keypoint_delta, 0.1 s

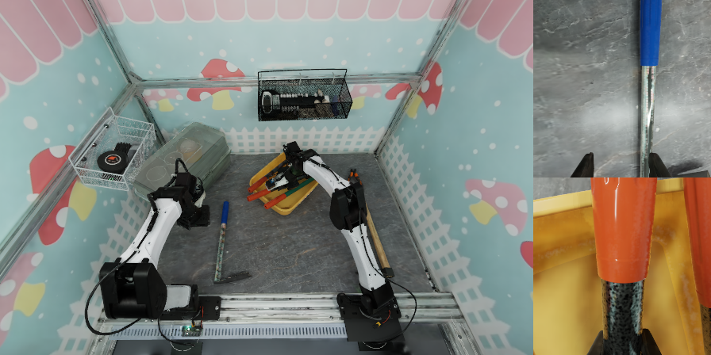R 52 813 594, -46 88 7, -47 -31 83, 22. L -241 743 377, 11 98 17, 99 -11 2, 39. Camera 882, 0 78 62, 100 0 0

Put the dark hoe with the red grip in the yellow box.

R498506503476486519496498482 L500500500505500500496501500
